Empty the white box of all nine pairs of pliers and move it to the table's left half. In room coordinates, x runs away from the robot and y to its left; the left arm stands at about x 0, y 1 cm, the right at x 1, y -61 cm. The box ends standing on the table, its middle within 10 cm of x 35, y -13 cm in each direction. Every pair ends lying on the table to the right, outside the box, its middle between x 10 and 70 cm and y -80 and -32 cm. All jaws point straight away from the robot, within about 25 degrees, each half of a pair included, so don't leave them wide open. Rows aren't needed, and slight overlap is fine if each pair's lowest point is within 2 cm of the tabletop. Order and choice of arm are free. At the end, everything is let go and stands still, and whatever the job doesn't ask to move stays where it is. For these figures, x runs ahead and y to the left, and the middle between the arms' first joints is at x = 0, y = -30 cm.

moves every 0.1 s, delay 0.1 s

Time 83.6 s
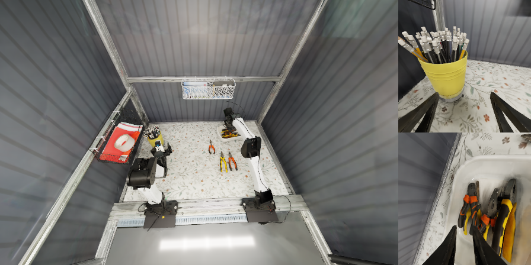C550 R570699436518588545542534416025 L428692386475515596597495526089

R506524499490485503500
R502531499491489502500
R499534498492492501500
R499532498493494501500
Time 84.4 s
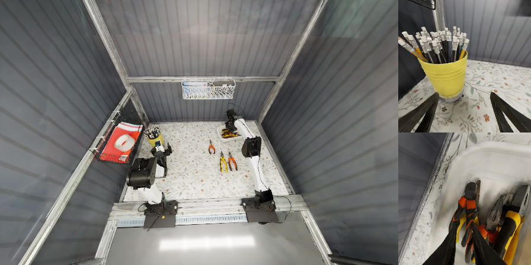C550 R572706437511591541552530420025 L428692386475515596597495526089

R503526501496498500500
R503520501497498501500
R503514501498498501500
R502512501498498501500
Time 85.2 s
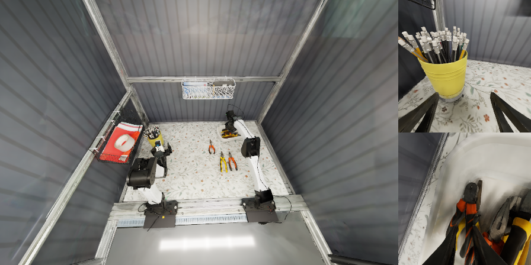C550 R573710438510591540552529420025 L428692386475515596597495526089

R501512497497499500500
R501512497
R501511497
R501511497
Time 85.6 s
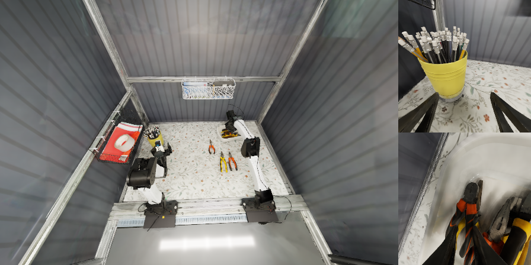C550 R573710438510591540553529420025 L428692386475515596597495526089

R501511497
R501511497
R501510497
R501510497
R501510497
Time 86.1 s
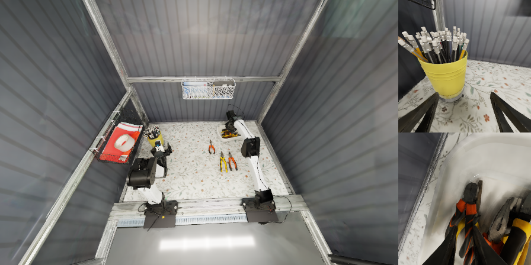C550 R573710438510591540553529420025 L428692386475515596597495526089

R501510497
R500510498
R500510497
R500509498
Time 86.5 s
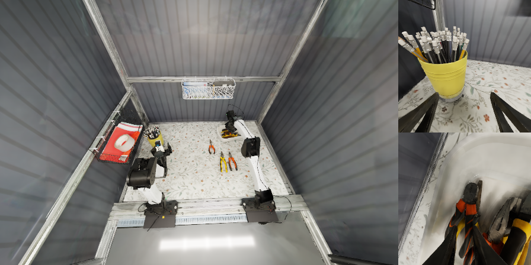C550 R573711438510591540553529420025 L428692386475515596597495526089

R500510497
R500509498
R501509498
R501502494
R501494491
R501497492
R501489497
R501489496
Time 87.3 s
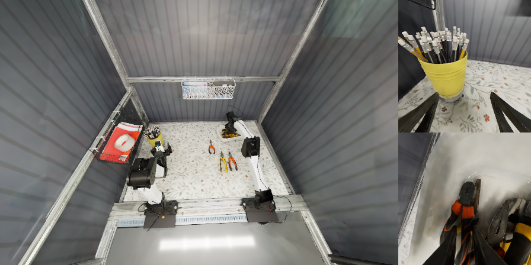C550 R574714438509592538553528420025 L428692386475515596597495526089

R501491497
R501493497
R502496497
R502498499
R502500499
R502500499
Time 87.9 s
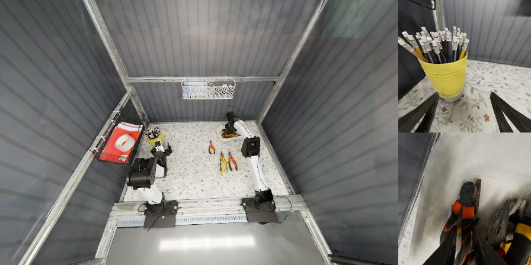C550 R574714438509592538553528420025 L428692386475515596597495526089

R502500499
R502500499
R502500499
R502500499
R502500499
R502500499
R502500499
R502500499
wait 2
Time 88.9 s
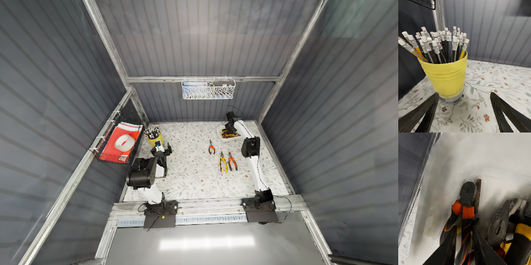C550 R573714438509592538553528420025 L428692386475515596597495526089

hold
hold
R502500500500500500475
R502500500500500500475
R500499501501500500486
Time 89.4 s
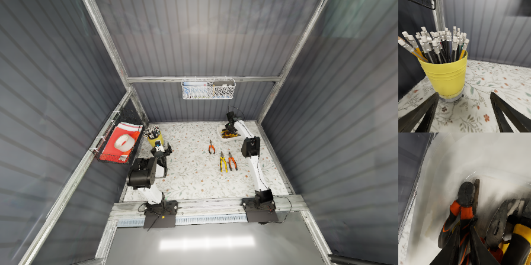C550 R574714437509592537553527420015 L428692386475515596597495526089

R500499501501500500486
R500499501501500500486
R500485501502500500490
R500471501503500500490
R500458502508500499490
R500445503513500497490
R500434503520499495490
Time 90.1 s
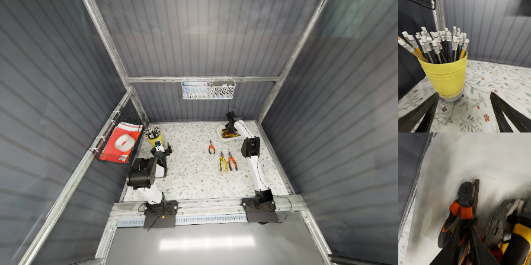C550 R574714437509592537553527420015 L428692386475515596597495526089

R500421507526499494490
R499424511525499495490
R498427518523500496490
R496432523521500498490
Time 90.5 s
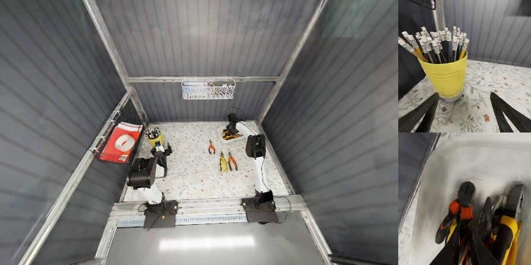C550 R576711433513590542555528422015 L428692386475515596597495526089

R494424521526499498490
R493426519525499499490
R493426519524500499490
R491425523523500500490
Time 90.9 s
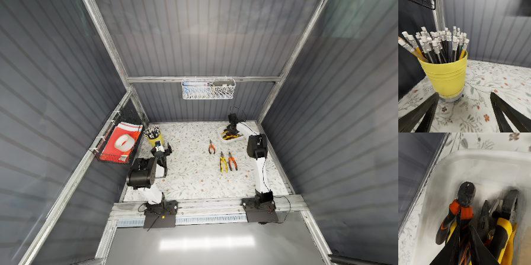C550 R578709433515588546556530423015 L428692386475515596597495526089

R490431521521500501490
R490421519526499500490
R490422518525499500490
R490426517523499500490
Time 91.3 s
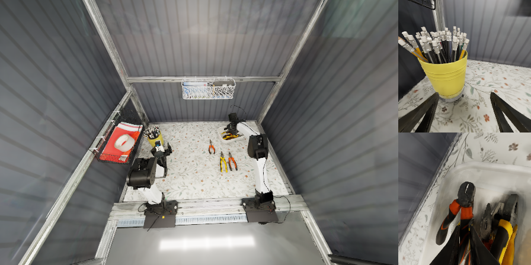C550 R578706434516585551557534425015 L428692386475515596597495526089

R492435518520500501490
R493448515516500501490
R493453512514500501490
R493454511514500501490
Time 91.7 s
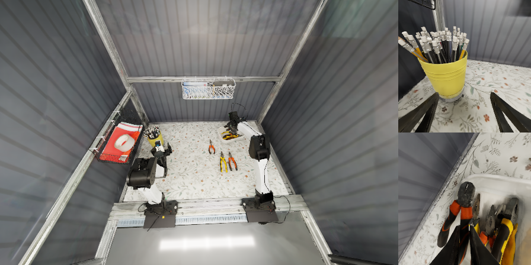C550 R577700436517580557558539428015 L428692386475515596597495526089

R494456510513500502490
R496463507510500502490
R499477505506500501490
R501495502
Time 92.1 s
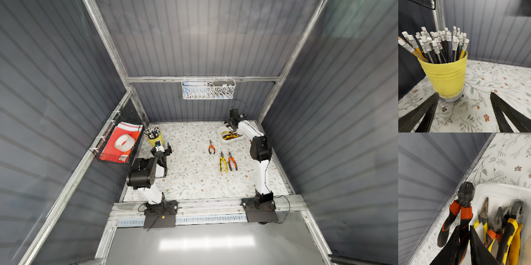C550 R575688438515574566557548433015 L428692386475515596597495526089

R500507500
R500508500
R500508500
R500508500
R500508500
R500508500
R500508499
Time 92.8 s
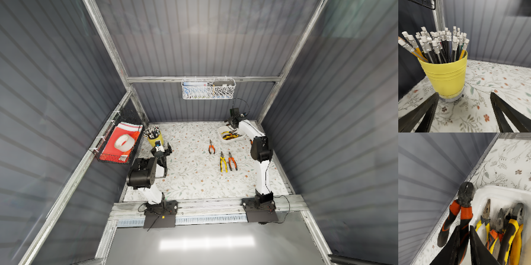C550 R575686439515572567557549434015 L428692386475515596597495526089

R500509499
R500509499
R500507499
R500503499
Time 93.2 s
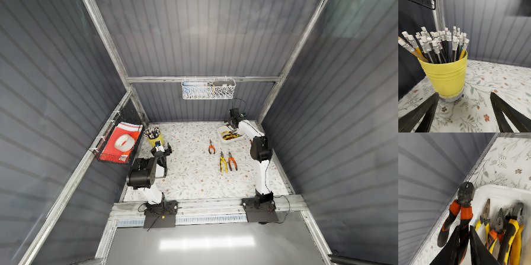C550 R575688439516573566557548433015 L428692386475515596597495526089

hold
R500498500
R500497500
R500498500
R499498500
R499498500
R499498500
R500498500
R500498500
R500498500
R501500485500494500490
R503501471499488501490
